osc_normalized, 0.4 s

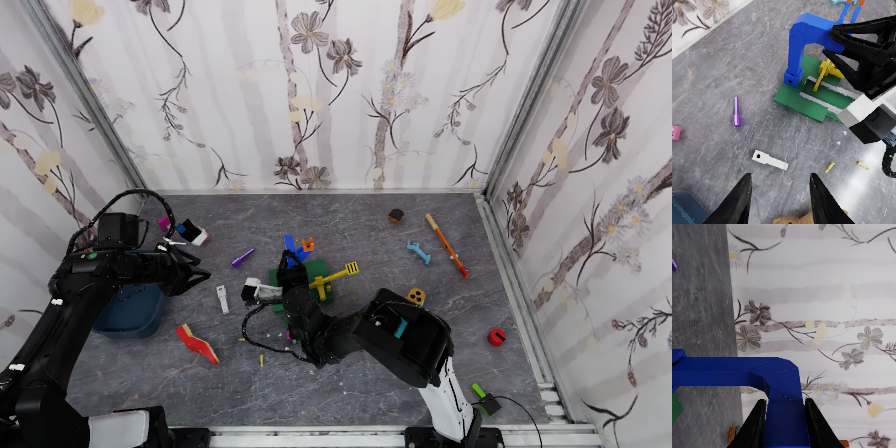R 369 51 170, 97 23 -1, 1 -1 100, 26. L 312 239 216, 45 -54 -71, -76 -65 0, 39. Camera -128 -65 903, 64 0 -77, 0 -100 0

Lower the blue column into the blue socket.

[-0.001, -0.001, -0.071, -0.006, -0.001, 0.001, 1.00, 0.000, 0.000, 0.000, 0.000, 0.000, 0.000, 0.11]
